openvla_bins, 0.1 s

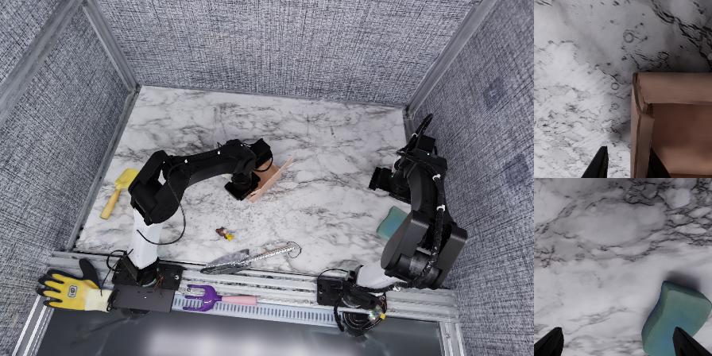R 368 41 891, 0 29 96, 92 37 -12, 84. L -79 57 974, -3 49 87, 69 -62 38, 29. Camera 915, 2 -46 -89

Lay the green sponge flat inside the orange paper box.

134 138 125 126 130 135 242 128 128 127 128 128 128 84
